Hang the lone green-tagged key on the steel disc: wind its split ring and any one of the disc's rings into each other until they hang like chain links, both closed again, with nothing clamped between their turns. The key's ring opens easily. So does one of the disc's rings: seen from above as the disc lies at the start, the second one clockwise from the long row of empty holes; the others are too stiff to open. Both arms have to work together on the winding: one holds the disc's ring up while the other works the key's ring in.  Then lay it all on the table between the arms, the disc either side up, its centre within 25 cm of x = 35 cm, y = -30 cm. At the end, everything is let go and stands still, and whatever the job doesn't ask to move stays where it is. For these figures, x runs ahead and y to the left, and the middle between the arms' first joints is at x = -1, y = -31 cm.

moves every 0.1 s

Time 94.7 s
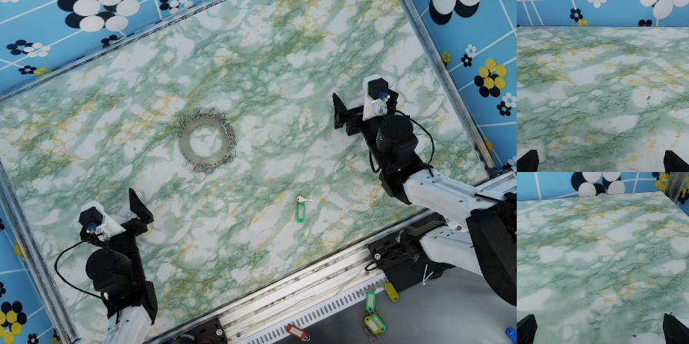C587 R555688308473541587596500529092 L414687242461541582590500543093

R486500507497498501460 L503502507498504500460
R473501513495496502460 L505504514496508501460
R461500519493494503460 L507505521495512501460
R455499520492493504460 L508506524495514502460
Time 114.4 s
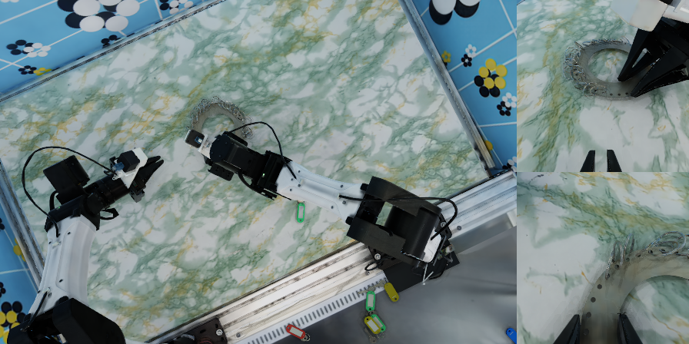C587 R467702274433570526539503592027 L441690265570547554563496422008

R499464482498471514490 L514497497500498503500
R498464482497473513490 L512497497500498503500
R497464483497476513490 L510497498500498503500
R498464484498478512490 L509497498500498503500
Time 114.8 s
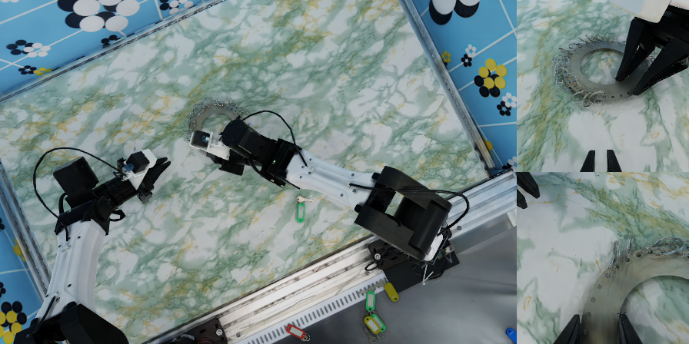C587 R469701272427568509519507598027 L445691265569549554564496423008

R499465484498480511490 L509498497500498503500
R500465485498480511490 L510497497501498503500
R500465486498483511490 L509497497501499503500
R497466488498487510490 L506496499
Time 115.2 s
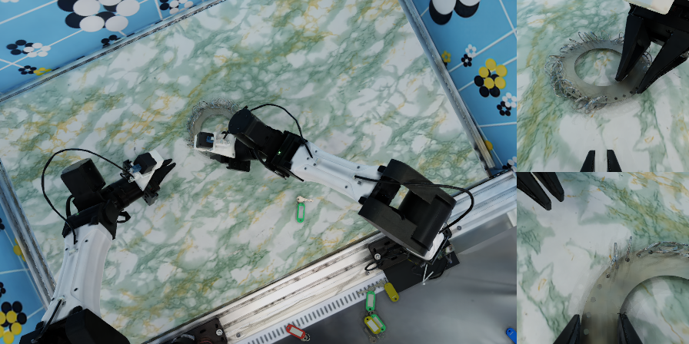C587 R470700271425566498504508600027 L448691264567550554564496424008

R495466489498491509490 L503496499
R494467490499494509490 L501496499
R494467492499496508490 L501496498
R494467493498497508490 L502496498
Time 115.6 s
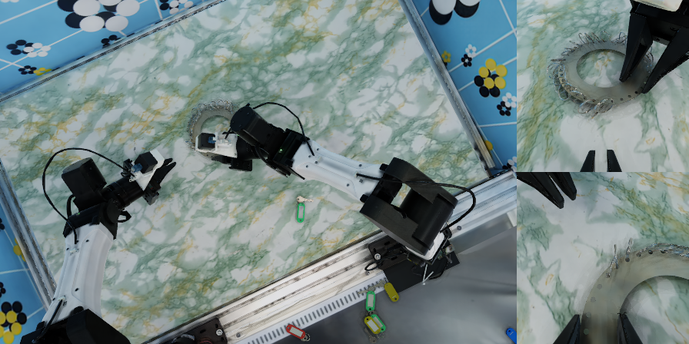C587 R471699270424565493500510599027 L448691264567551554565496424008

R493468494499497508490 L502496498
R493471498501499508490 L502496498
R492476503504500507490 L501497499
R493483504504500506490
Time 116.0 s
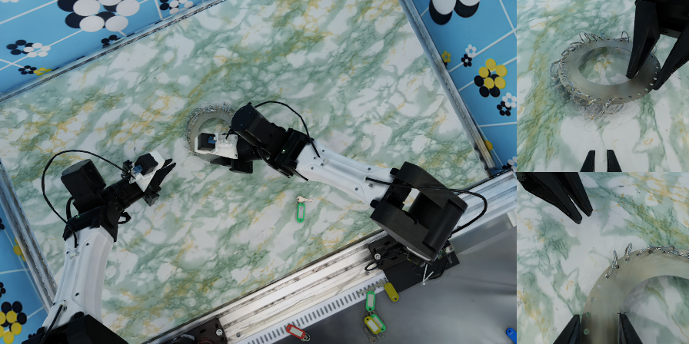C587 R471694268422562490498513599027 L448690264566551555565498424008

R494491505504500504490
R496496504503500502490
R497498503503500502490
R498499502
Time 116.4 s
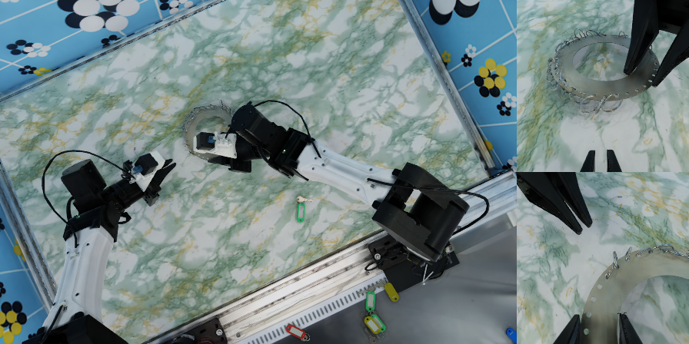C587 R470692269420560491497511599027 L448690264566551555565498424008

R498500502
hold
R501503501
R501503500
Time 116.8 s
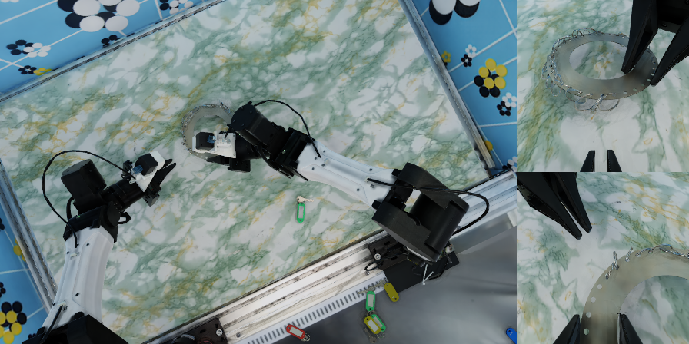C587 R469691269419559492497510599027 L448690264566551555565498424008

R501503501
R501503500
R501503500
R501503500
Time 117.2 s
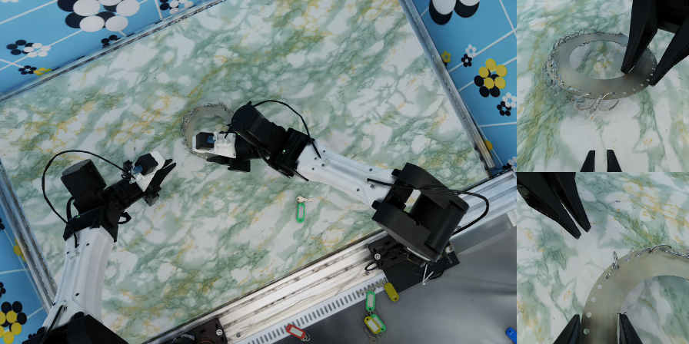C587 R469691269420559492498510599027 L448690264566551555565498424008

R501502500
hold
hold
hold
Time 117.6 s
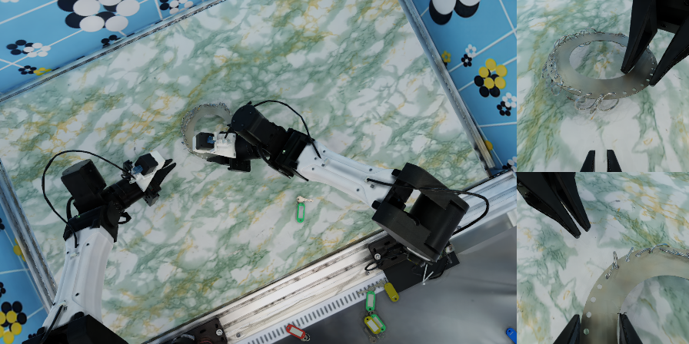C587 R469691269420559492497510600027 L448690264566551555565498424008

hold
hold
hold
hold
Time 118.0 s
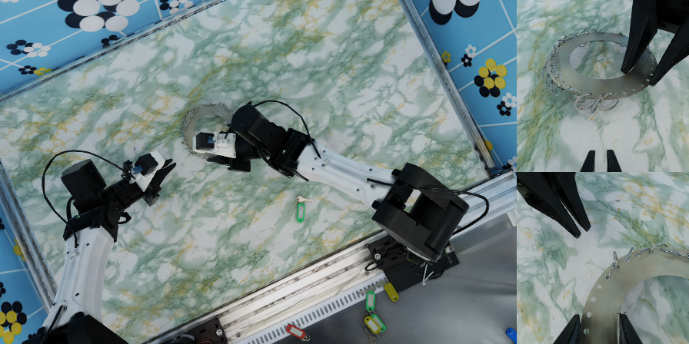C587 R469691269420559492497510600027 L448690264566551555565498424008

hold
hold
hold
hold
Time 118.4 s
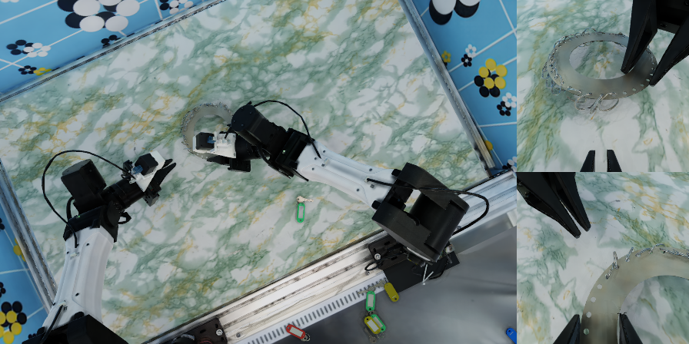C587 R469691269420559492497510600027 L448690264566551555565498424008

hold
hold
hold
hold
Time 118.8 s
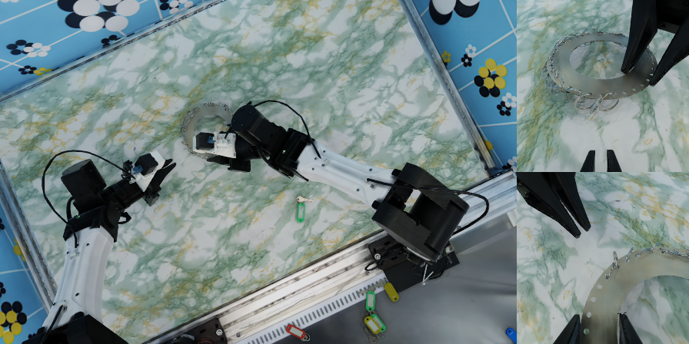C587 R469691269420559492497510600027 L448690264566551555565498424008

hold
hold
hold
hold
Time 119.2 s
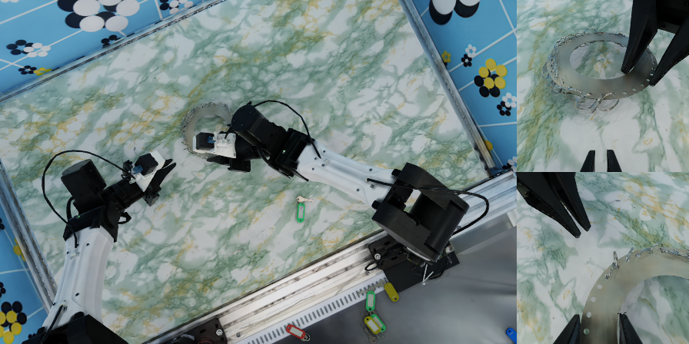C587 R469691269420559492497510600027 L448690264566551555565498424008

hold
hold
hold
hold
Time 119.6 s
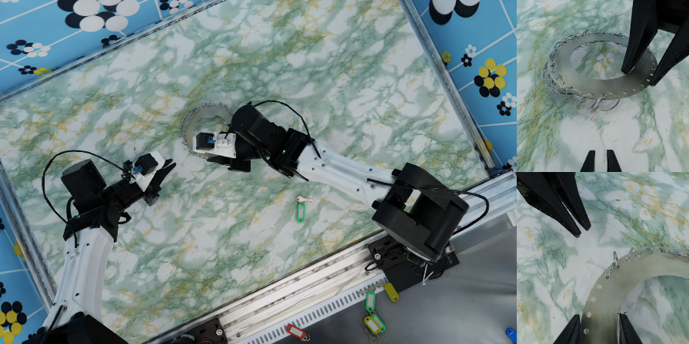C587 R469692269420559492497510599027 L448690264566551555565498424008

hold
hold
hold
hold
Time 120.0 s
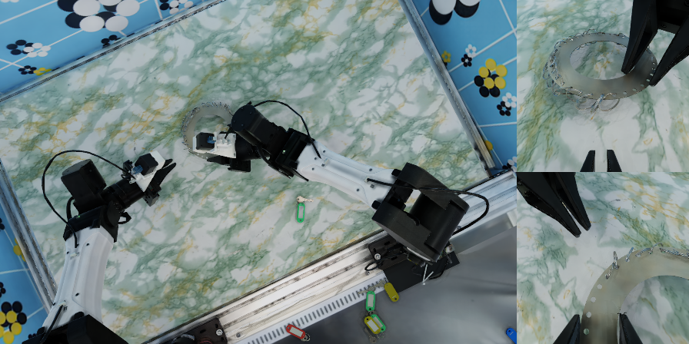C587 R469692269420559492497510599027 L448690264566551555565498424008

hold
hold
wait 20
R500500502500496500490 L502501503501502501500
R500500504499492499490 L503502505502504502500
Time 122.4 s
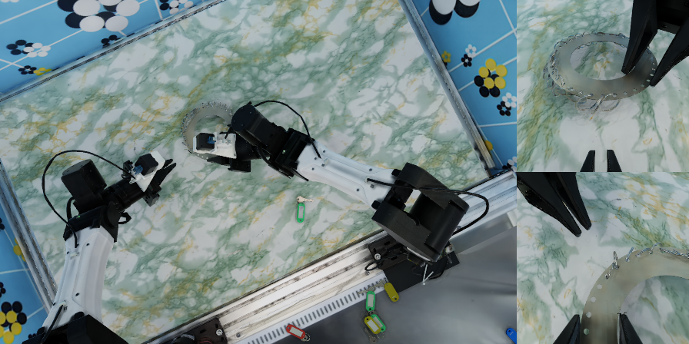C587 R470692269420560491496510599027 L448690264566551555564498424008

R499500505500487500490 L504502507503506503500
R497496508500485501490 L504503510504507504500
R497493506501484502490 L503506511504508504500
R497492503500482502490 L504509509503508504500
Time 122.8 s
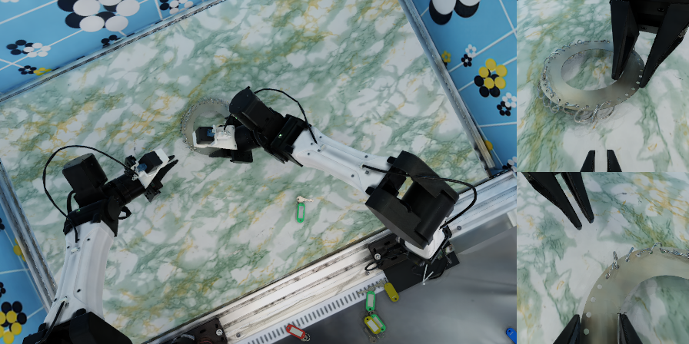C587 R470693272423561482485510598027 L450689266568551553560504420008

R498493500500482502490 L504510508503508504500
R499495500499481501490 L504509508503508504500
R501496500499482501490 L504509508503509504500
R501496500499482501490 L504509508503509504500
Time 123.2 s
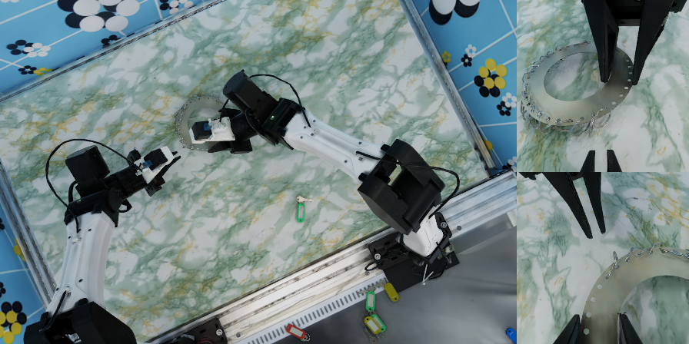C587 R469693275426560471470509595027 L451690269569552550553510416008

R502496496498486501490 L503509505502506503500
R503496494498490500490 L502508502500504501500
R503496492497494500490 L501508501
R501495494498496501490 L500507502
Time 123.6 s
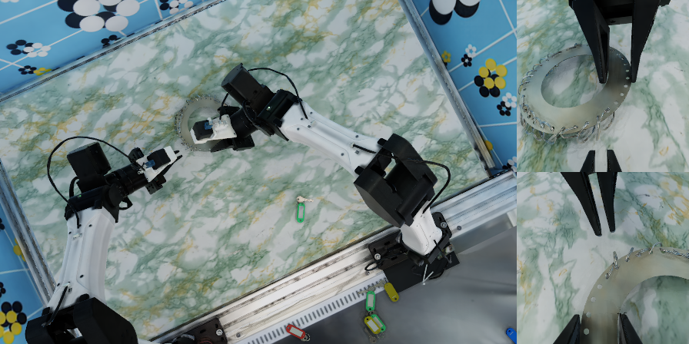C587 R470693274429561465463510592027 L452690269570553548550512414008

R498494496498497502490 L500507503
R498494497498497502490 L500507503
R497494498499498502490 L500506502
R498495499 L500503501
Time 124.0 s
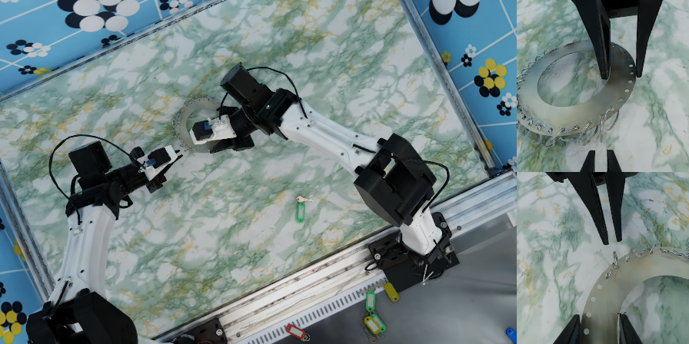C587 R469692274429560463461510591027 L451692269571553547549511414008

R499498499
hold
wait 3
L502502499
L503503499
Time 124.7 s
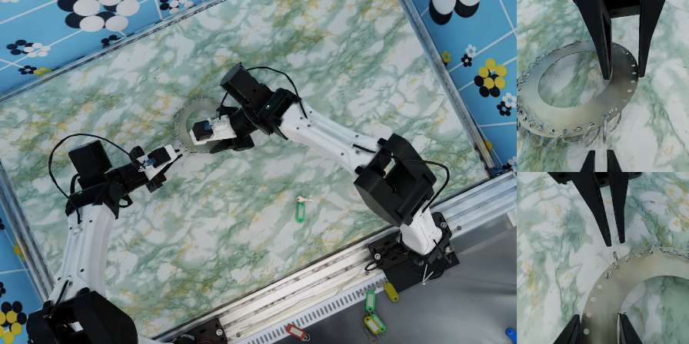C587 R469692273429559462460511591027 L451692270571553547549511413008

L505505501
L506507502
L507508503
L506509503
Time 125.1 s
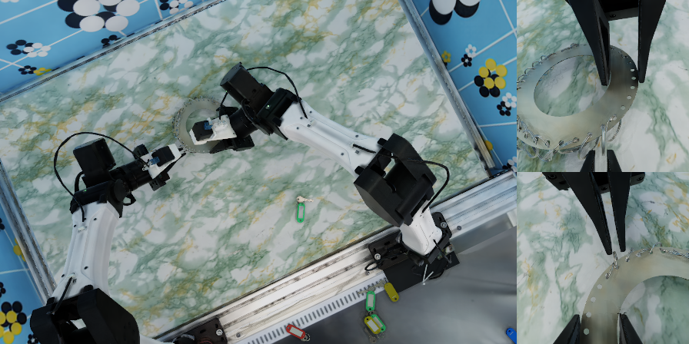C587 R469692273429559462460510591027 L454693271571553546548512413008

L504508501
L501507500
L499506499
L499506498
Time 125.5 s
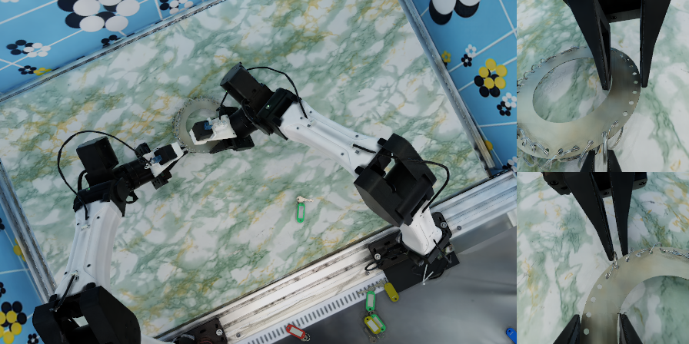C587 R469692273429559462460510591027 L454693272571552546548513413008

L499506498
L499506497
L499506497
L499504498
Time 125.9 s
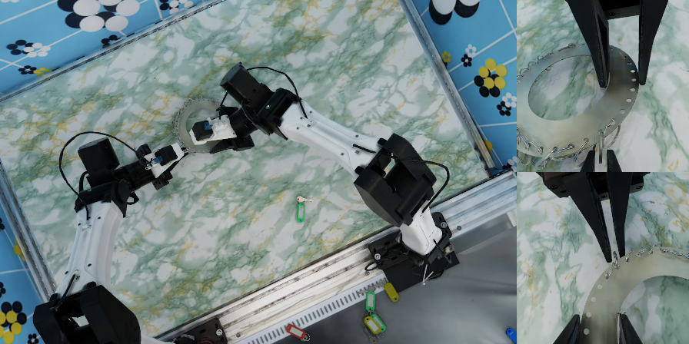C587 R469692273429559462460510591027 L455694271571553546548511413008

L499502500
hold
hold
hold
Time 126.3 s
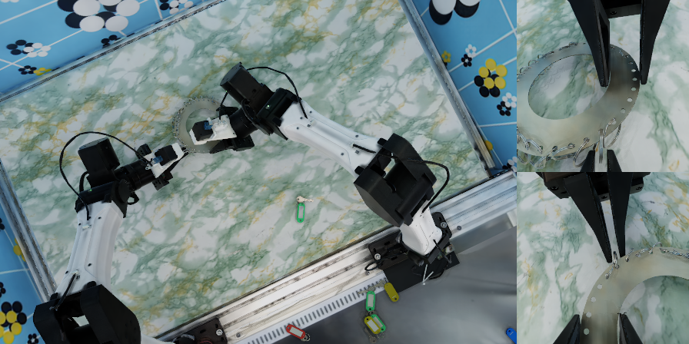C587 R469692273429559462460510591027 L454694271571553547549511413008

hold
L499501499500500501492
L500500499500500500492
L500500499
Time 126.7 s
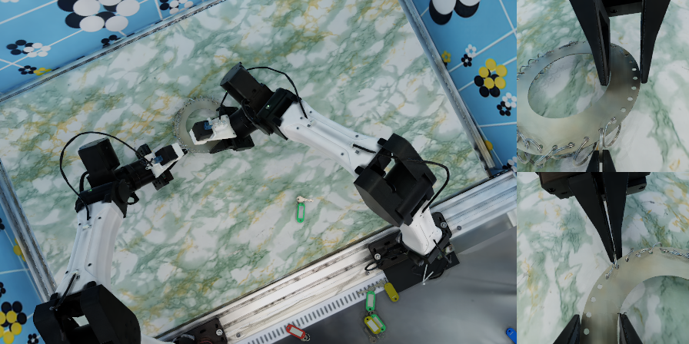C587 R469692273429559462460510591027 L454694271571553547549511413002

hold
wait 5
R500496500497499505490 L500493499502501497499
R500492500494498510490 L500487498503501494499
R499488499491497515490 L501480497505502490499
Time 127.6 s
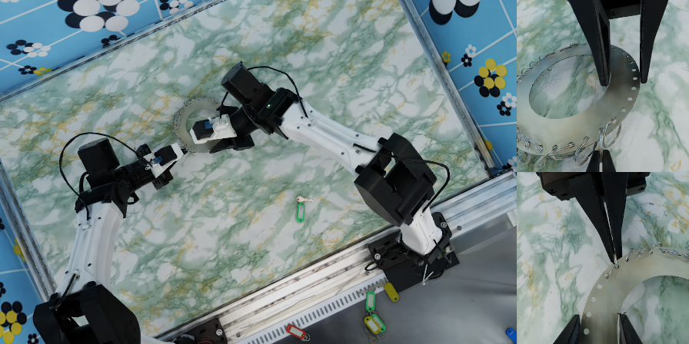C587 R469691274427557461460511591027 L454694271572551547549512413002

R499485498490496519490 L502475496506503488499
R498483498489496521490 L502471496507503487499
R497481498490496522490 L502468497507502487499
R497479498490496522490 L502466497508502486499
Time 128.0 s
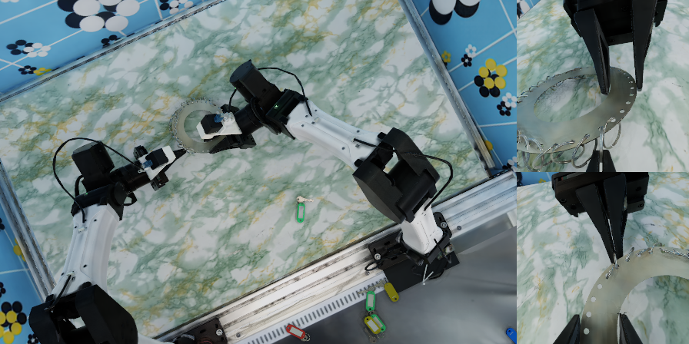C587 R469689273421541455457515589027 L454689270578540549549511413002

R496477498490495523490 L503463498508502487499
R496476499490495524490 L504461498509503487499
R497476498491495524490 L505460498509504487499
R497476498492495523490 L505460498509504486499
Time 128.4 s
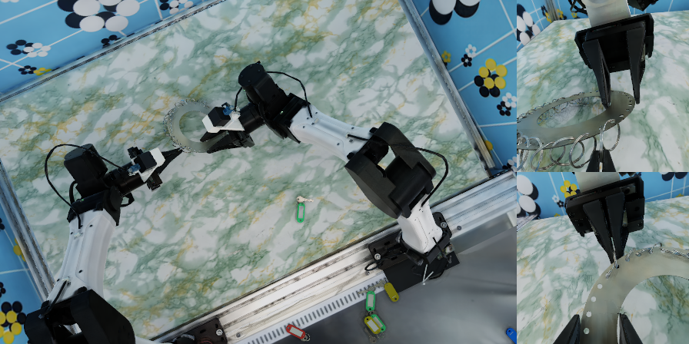C587 R468685273416520450453517586027 L454683270581529551550510414002

R498475497492495523490 L505459499510504486499
R498474497493496523490 L506458499510504487499
R498472496494497522490 L508457499511505487499
R500474497496499517490 L508461500510505491499
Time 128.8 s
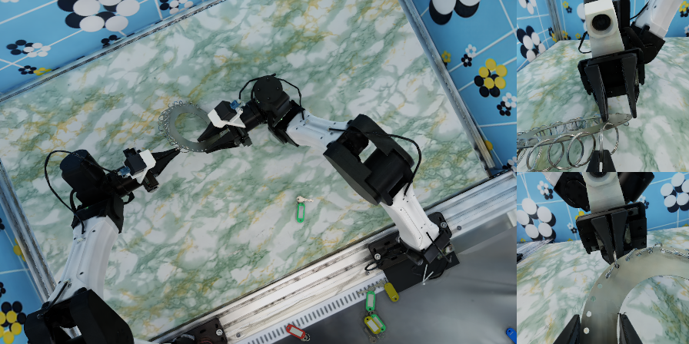C587 R467683272416500445446516582027 L454679270584516552552506415002

R501476498498500513490 L506466500510505495499
R501478500500501509490 L505469501509504498499
R500482500502501507490 L504474501509503500499
R499486500502502506490 L503478501508502501499
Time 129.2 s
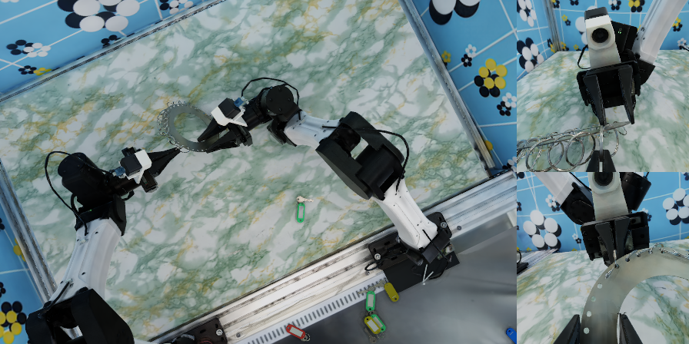C587 R467679272417494444444516581027 L455675270586511550550505414002

R498489500502502505490 L502481502508502502499
R498492500502502504490 L502485502507502502499
R498496500 L502488502505501502499
R497499500 L501491502504501501499
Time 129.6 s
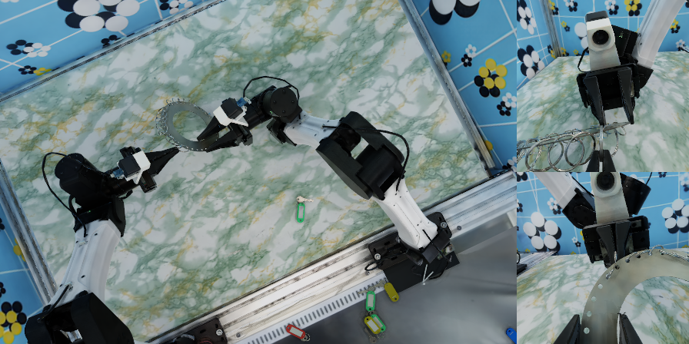C587 R468677272417492445444511582027 L455672270586509550549508413002

R497501500 L501493502503501501499
R497502500 L501494502
R498502499 L501495501
R498502499 L501495501
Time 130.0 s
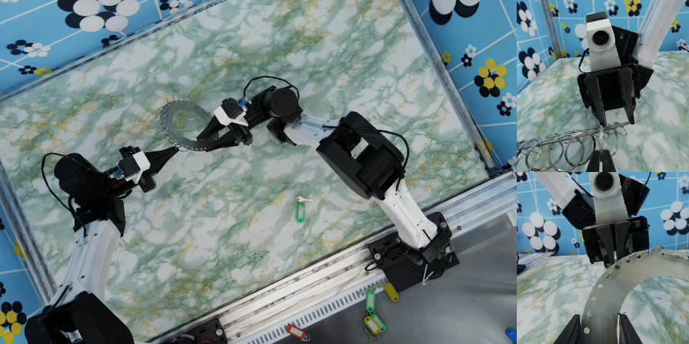C587 R467676273417491445445510583027 L455671270586509550549510414002

R498503499 L501496501
R498503499 L501496501
R498503499 L501497500
R499503499 L502497500
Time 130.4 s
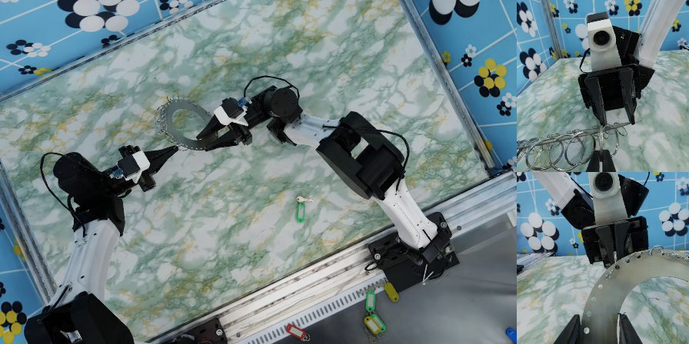C587 R467676273416491446445509583027 L455671270586509550549511414002

R499503498498499498490 L502497499
R499503498498499497490 L502497499
R499503499498499497490 L502497499
R499503498 L502497499
R499502498 L502497499
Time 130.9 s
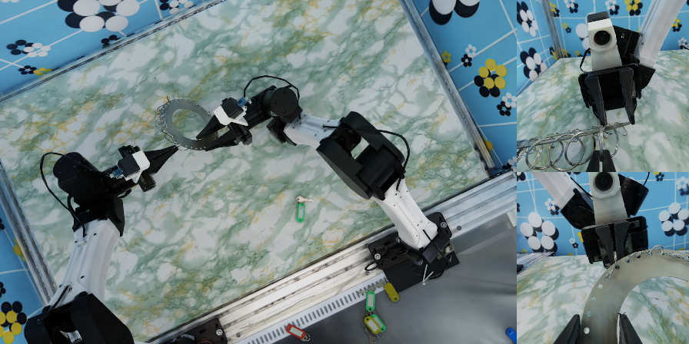C587 R467676273416491446445509583027 L455671270586510550550511414002

R500502498 L502497499
R500502498 L502497499501501500514
R500502498 L502497499501501500508
R500502498 L502498499500501500505
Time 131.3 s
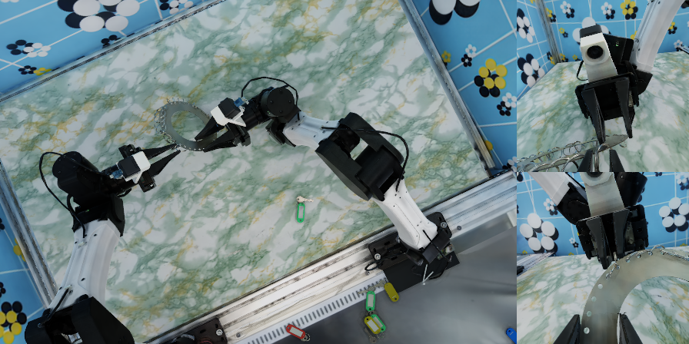C587 R466678272416492446446514583027 L456668270587508548547514413011

R503499500 L497506501
R504498500 L493514502496496500500
R506497503502500502490 L491517501495496499500
R506497505502500502490 L493517501495496499500
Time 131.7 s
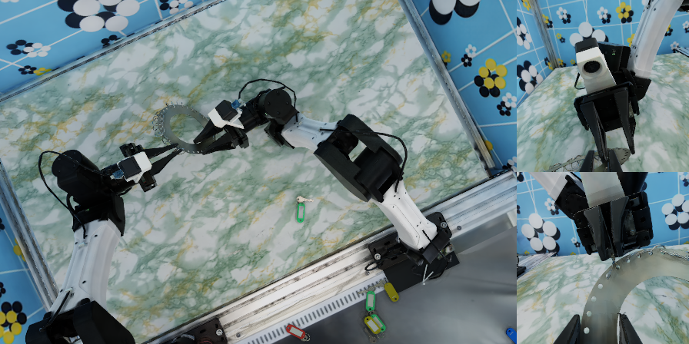C587 R465678271417493445445514582027 L458666270588507547545515412009

R505497503502500502490 L494516501495496499500
R504498502 L494516501495496499500
R503498501 L489514497495497499500
R501498500 L484512494496498500500
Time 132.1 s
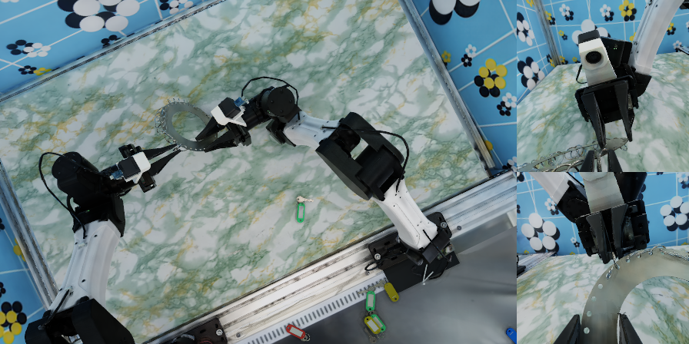C587 R467677272417492445445513582027 L456668270587508549548513413009

R501499500505501494490 L487513494494498504500
R501502500508502486490 L493510497494499509500
R502501501511503479490 L499508500494499513500
R502498502514503478490 L503511498492500515500
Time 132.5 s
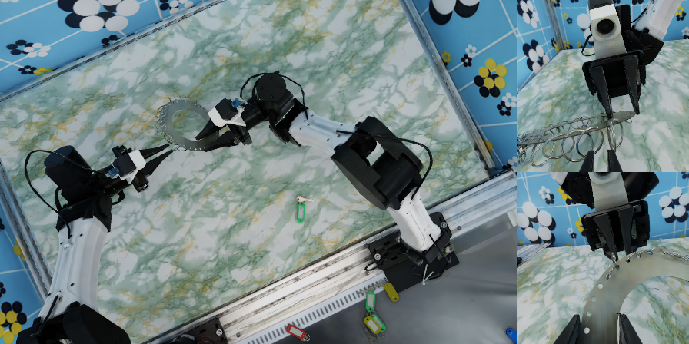C587 R467675273415503447447511584027 L451672270584518551550512414009

R504508501514504473490 L504515495490499516500
R505516501514505468490 L504513495490500516500
R508516498514504466490 L505512496491500515500
R511511494515503466490 L506508497492501515500
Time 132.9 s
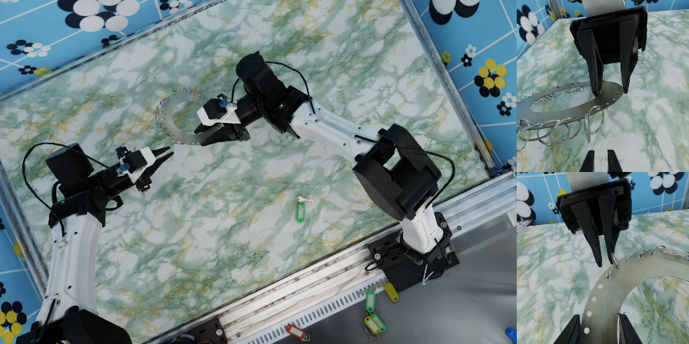C587 R466678276415526454456512589027 L450678269578536551551510414009

R512505491513501471490 L505504498494501512500
R514502489512500474490 L504502499495501512500
R515504490510500475490 L504501500495500512500
R513504492507500479490 L504498501496501511500
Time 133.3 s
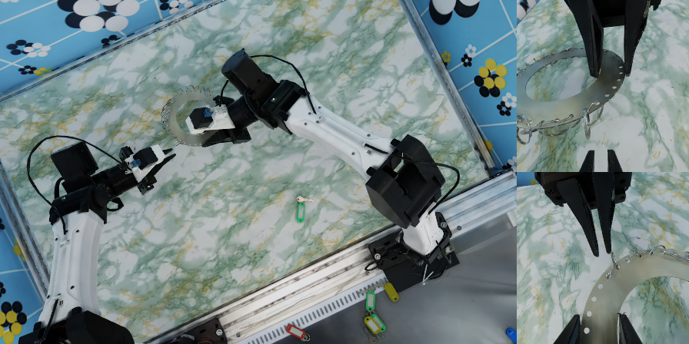C587 R467680276423551462461509591027 L450682269573549548551509414009

R510499493504499486490 L505494501498501507500
R509498493502499491490 L504490501501502504500
R507497493500498495490 L505489501502502502500
R505494493500498497490 L505487501502502501500
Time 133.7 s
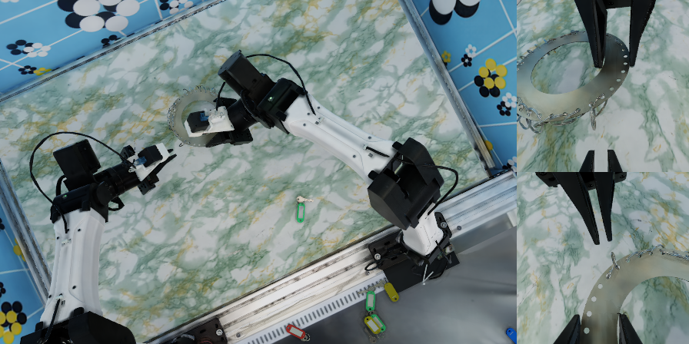C587 R469682276428559464463510592027 L450683269570554547551509414009

R503492493 L506486501503502500500
R501491494 L505486502503502500500
R500490495 L504488501503502500500
R499491497 L503488501503502500500
